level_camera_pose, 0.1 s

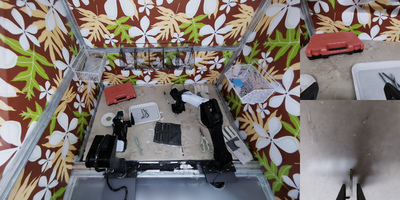R 207 879 533, 1 100 -1, 100 -1 -1, 13. L -196 767 454, -6 18 98, 100 -3 7, 94. Camera 892, -1 79 61, 100 2 0
R552720383501600499600499499013 L451692364494518598600497507094

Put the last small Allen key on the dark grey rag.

R552720383502600498600498499000 L451692364494518598600497506094
